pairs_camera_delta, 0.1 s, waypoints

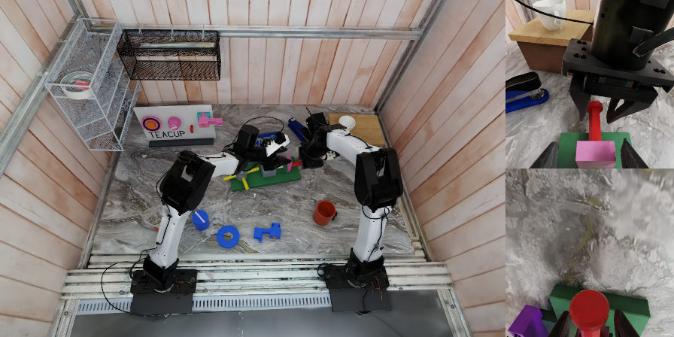R 196 -23 1087, -23 35 91, 18 93 -31, 38. L 123 -48 1035, 92 2 40, 20 84 -50, 51. Camera 950, 2 -54 -84

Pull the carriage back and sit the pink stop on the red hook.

R: position x=-5 y=+1 z=+6 rotation rx=+0.0 ry=-0.4 rz=-0.5 grip=+1 | L: position x=+3 y=+12 z=+20 rotation rx=-2.3 ry=-1.3 rz=+0.3 grip=-1
